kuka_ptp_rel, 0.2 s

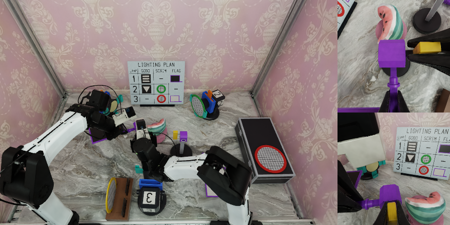R joints 59 109 59 36 41 12, 356 69 174, 94 28 -19, 28 -96 -3, 12. L joints -15 96 78 -47 24 47, 360 136 159, 26 -49 -83, -92 -40 -5, 10. Camera -127 -39 879, 63 -1 -77, -1 -100 1

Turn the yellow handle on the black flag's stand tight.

R: PTP_REL {A1 0.00, A2 -0.07, A3 0.05, A4 -0.12, A5 0.00, A6 0.00}
R: GRIP(10.3)
L: PTP_REL {A1 -0.60, A2 0.67, A3 0.63, A4 0.28, A5 -0.23, A6 -0.61}
L: GRIP(0.0)
